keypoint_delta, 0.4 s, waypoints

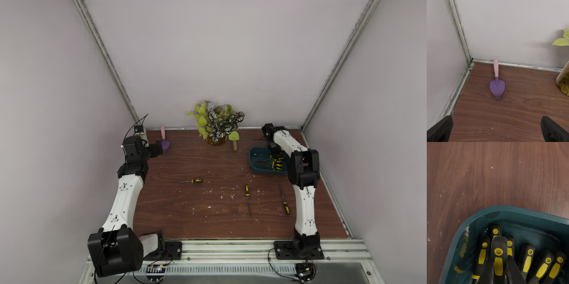R 380 835 600, 50 86 10, 13 4 -99, 14. L -318 622 525, -13 44 89, 99 0 15, 93. Camera 897, -1 76 65, 100 2 0

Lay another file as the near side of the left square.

R502396506518488494514488522 L500500500501501501501501501
